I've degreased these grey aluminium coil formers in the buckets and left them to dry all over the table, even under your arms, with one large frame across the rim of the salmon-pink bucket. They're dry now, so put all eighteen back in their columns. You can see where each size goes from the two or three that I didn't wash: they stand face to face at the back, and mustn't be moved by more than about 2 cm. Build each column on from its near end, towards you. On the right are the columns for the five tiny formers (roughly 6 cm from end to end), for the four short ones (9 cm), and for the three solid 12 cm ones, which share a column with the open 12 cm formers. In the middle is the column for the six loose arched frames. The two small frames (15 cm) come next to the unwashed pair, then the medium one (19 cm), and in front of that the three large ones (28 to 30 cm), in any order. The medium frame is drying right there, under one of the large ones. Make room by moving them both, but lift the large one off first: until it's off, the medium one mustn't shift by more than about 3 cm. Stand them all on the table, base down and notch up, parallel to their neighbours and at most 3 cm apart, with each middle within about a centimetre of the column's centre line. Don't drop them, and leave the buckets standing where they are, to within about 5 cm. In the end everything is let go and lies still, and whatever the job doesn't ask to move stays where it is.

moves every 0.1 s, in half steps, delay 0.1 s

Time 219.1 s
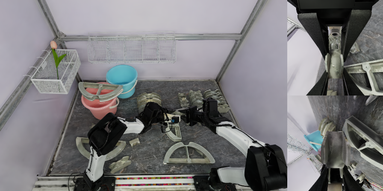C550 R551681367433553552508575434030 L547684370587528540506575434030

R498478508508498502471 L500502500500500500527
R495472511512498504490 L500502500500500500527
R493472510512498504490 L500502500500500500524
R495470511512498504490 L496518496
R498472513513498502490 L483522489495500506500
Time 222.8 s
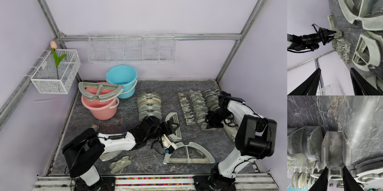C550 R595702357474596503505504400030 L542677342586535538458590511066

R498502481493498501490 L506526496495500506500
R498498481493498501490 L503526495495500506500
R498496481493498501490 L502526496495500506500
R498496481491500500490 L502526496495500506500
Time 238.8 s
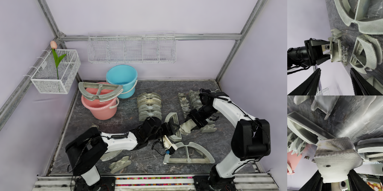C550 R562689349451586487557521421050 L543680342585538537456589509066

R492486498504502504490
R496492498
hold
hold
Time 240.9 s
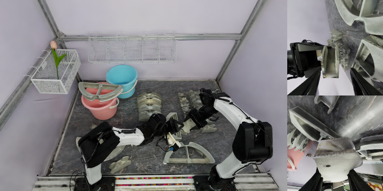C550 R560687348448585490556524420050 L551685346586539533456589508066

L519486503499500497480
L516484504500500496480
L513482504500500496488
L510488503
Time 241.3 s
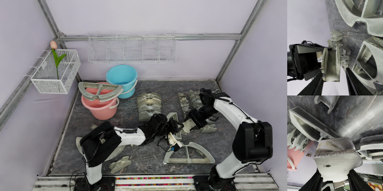C550 R560687348448585490556524420050 L552685346586539532456590509047

L510490503
L510488503
L508490502
L504494500
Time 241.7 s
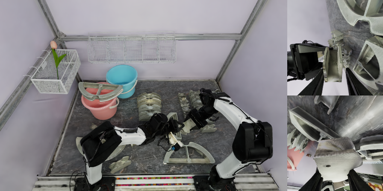C550 R560687348448585490556524420050 L553684347587538533457590509047

hold
hold
hold
hold
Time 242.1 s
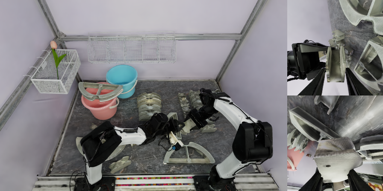C550 R560687348448585490556524420050 L553683347587537532458590509047

hold
L500502500499500502460
L500502500499500502460
L506478501505500494470
L511460505508500488469
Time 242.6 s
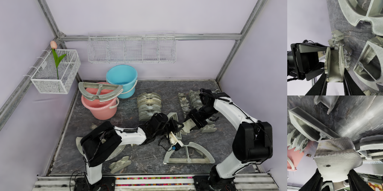C550 R560687348448585489556524420050 L553684347587538532457590508032

R499498502500500500530 L513440506513500482469
R499500502500500500530 L516422508516500477490
R499500502500500500526 L516422508516500477490
R502500501 L517416511517500475490
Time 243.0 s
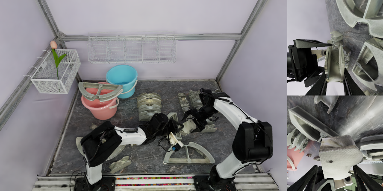C550 R560687348448585489555524420079 L553685346586540532456589507032

R508492502 L515412514518500473490
R512484504 L515414514518500473490
R523466503 L511424514516498472490
R530452502498498499500 L505434516513496470490
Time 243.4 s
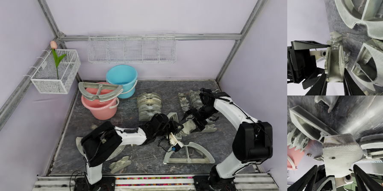C550 R560685348448584489555524420079 L553686346586541531455589507032

R539438497500502504500 L505438521500488469490
R540430491500504509500 L507438526488482465490
R536434491506512514500 L511428532479474462490
R530434493514518516500 L514418538474470462490
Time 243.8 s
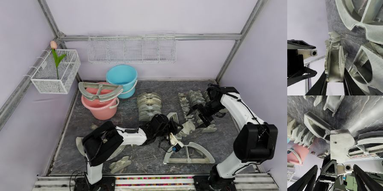C550 R566676350445583493551527418079 L553688346585542532457590497032

R525438495522522518496 L520410541470466461490
R521440497527524518500 L526404542468464462490
R519452494525524517495 L527402540468464462490
R518462496522526518500 L526408538467464463490
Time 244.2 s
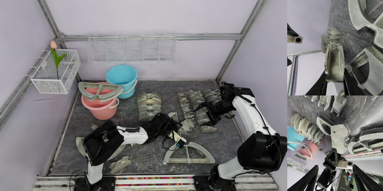C550 R571667350439578509539540417075 L553688349581545536464589471032

R518466496525526517500 L523414534466464465490
R518466496527526518500 L521420533465464467490
R518464496530526517500 L522420531467462468490
R517464497532528516500 L523416530467462468490
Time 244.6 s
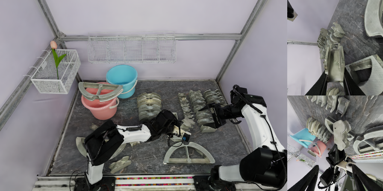C550 R574662348435571526523551417073 L554687351577550539475580446032

R512474504525520513500 L522416527482470469490
R506482510524520510495 L522412527480470468490
R503488517524522510495 L522412527479468467490
R500500513519518507500 L527406527487472469490
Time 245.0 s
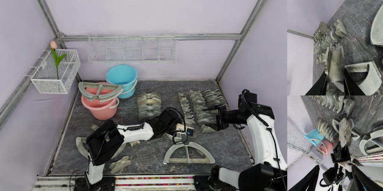C550 R575659346434564540510561421070 L555686352572556541486569429032

R498500513514512503500 L528402525498480468490
R497504514511504501500 L527404522506488470490
R496512512505502498500 L525406521510492471490
R493514505 L527404522512492472490
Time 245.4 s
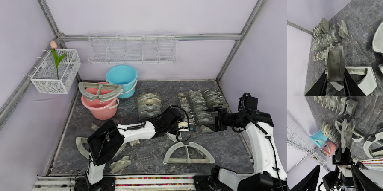C550 R575659347436560547504564423069 L556684352570558541495562422032

R491510504504500496500 L529400523514494471490
R497506505506500496500 L529402523517494470490
R502504505507502495500 L526406524517496470490
R505504507505502494500 L524408523518496473490
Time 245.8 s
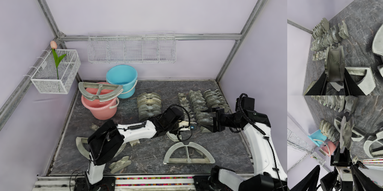C550 R573661346435560546505564423069 L557683352570559541496560420032

R506504505505502494500 L524408523518496473490
R506504505505502494500 L524408523518496473490
R506504505505502494500 L522412522518496473490
R504504504504502496500 L518424518516498477490
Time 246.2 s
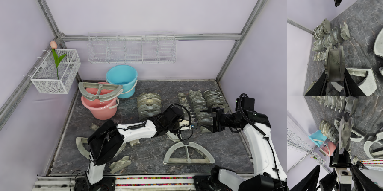C550 R573661347435560547505564424069 L558681353571557542498561421032

R503502504 L513436513514498480490
L511446510511498483490
L507452508510500485490
L504460504508500488490
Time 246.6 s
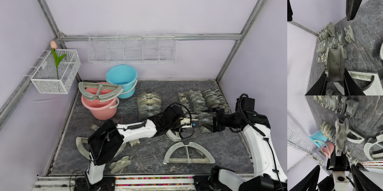C550 R574661347437560548505565425069 L560677355573551545502564423032

L502468501504500491490
L500480500
L498494499
L498506499
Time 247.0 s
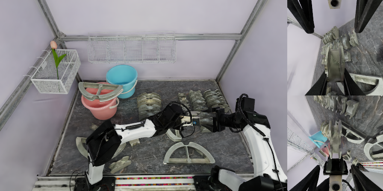C550 R574661347437561548505566425069 L560672356576546547506566425032

L498512499
L498512499
L498512499
L498512499
L498512499
L498512499
L499512497
L499512497
R498510517502500501500 L499512497
R496520531504498500500 L498510499
R497520532 L498510499
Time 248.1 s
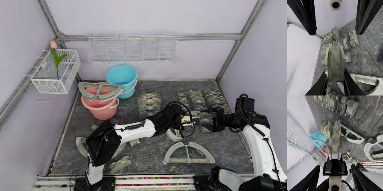C550 R573662348436560548505566425069 L560671356576546547506566425032

R493520537 L500508500
R489518535504504500500 L501506498
R486518533503504499500 L501506498
R491518531503508499500 L500506500
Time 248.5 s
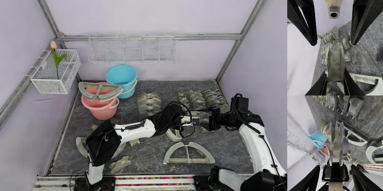C550 R571665351435560547506566425069 L560672355575546547506566425032

R496510530504508497500 L500504500
R496510521502504496500 L500504500
R496508513 L500504500
R493510510501500498500 L500504500
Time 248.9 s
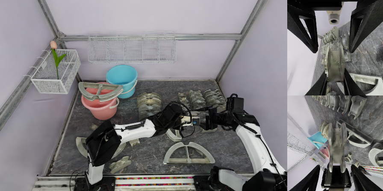C550 R568667353436560548506566425069 L560672355575546547506566425032

R492512507500498500500 L500504500
R495508506 L500504500
R498506508501500498477 L500504500
R501504507501500498477 L500504500
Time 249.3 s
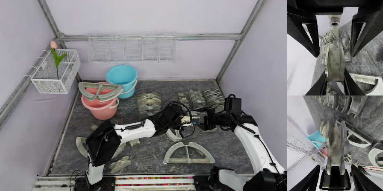C550 R567668353435560547506566425069 L560672355575546546506566425032

R503502508501500498487 L500504500
R503502508 L500504500
R503502508
R503502508
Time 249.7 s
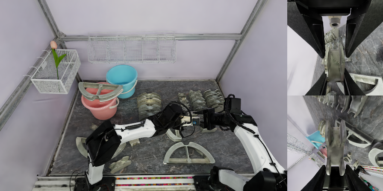C550 R566669353435560547507566425046 L560672355575546546506566425032

R504500506
R502500505
R501498503
R501498503
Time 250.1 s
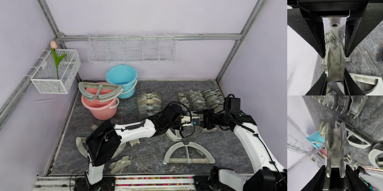C550 R567669353435560547507566425046 L560672355575546546506566425032

hold
hold
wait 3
R500498500502500501460
R500498500502500501460
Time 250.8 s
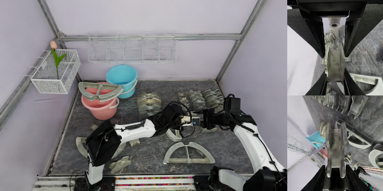C550 R567669354436560547507566425046 L560672355575546546506566425032

R497488505506498501469
R496480507510498503469
R495472511514496503468 L500504500501500503527
R493464514518496504490 L500504500501500503527
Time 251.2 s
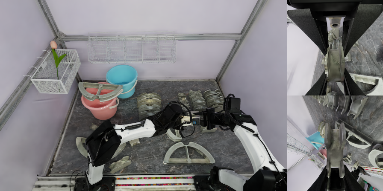C550 R567669353436560547507566425032 L560672355576546547506566425033

R493464514518496504490 L500504500501500503524
R492464512518494504490 L494522495496500509500
R493464514518494504490 L481524488494500513500
R495466515518494504490 L471518481494500513500
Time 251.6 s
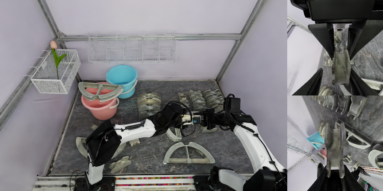C550 R567670354436561547507566425032 L562668356578541548509568427058

R507472521518494504490 L453512470491500513500
R517478529518494504490 L436506459490500515500
R530480539519492503490 L419520453482498522500
R536478545521490499490 L415536451473494527500
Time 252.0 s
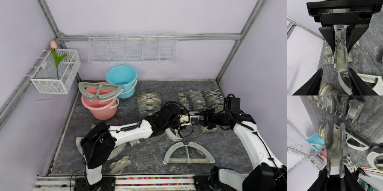C550 R570672355437562546507564423032 L557665353577542548509567427058

R538466550522490496490 L414568453462490537500
R538458553522490491490 L414594453453488546500
R541446561521496486490 L412602456449484548505
R546442568515502479490 L412592456449484548505
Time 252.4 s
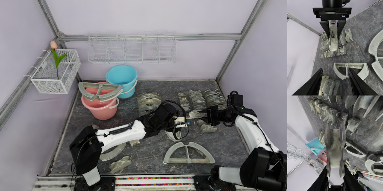C550 R576675360440565546509563423032 L549665348573551545506561421058

R546430570514510471490 L418564459457482541505
R546420570512514468490 L424544464462482537500
R538422559510514471490 L430536470469484531500
R534420557511516470490 L428534469470484532500
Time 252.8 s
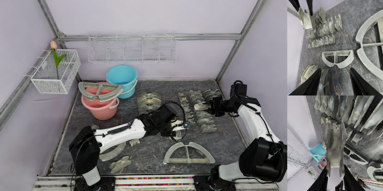C550 R585668372453573550516563424032 L541675343559572536501544410064

R535422555512518468490 L424534469470484532500
R530432547512518472490 L429528471474484530500
R542430550514520467490 L426528470473482531500
R553432555514524462490 L419530466471480535500
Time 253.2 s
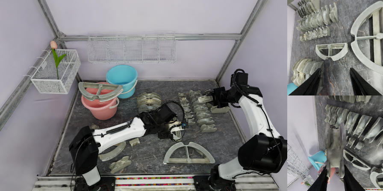C550 R590660379469579553520560423032 L535678340550581531502534406064

R567436558513526455490 L410534462468478538500
R575442560515528452490 L404538459467478539500
R585456549512530450490 L399542456466478541500
R591464541508532448490 L397544455467476544500
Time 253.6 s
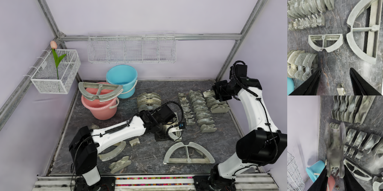C550 R598656386490583555524556421032 L528680336539589525506524403064

R597474533504532448490 L396542453469476545500
R600476528502532447490 L397540451469476545500
R600482514496532449490 L395540450469476545500
R601484504491532451490 L394540449470476546500
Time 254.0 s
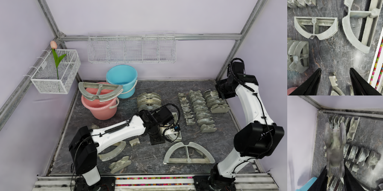C550 R609660389515586549525545414032 L519684331525595516512513402064

R596492488484530456490 L392540448470476547500
R588498472477530462490 L386542445470476550500
R572508455471526477490 L383544444470478552500
R556514441468524488490 L382544441470478555500
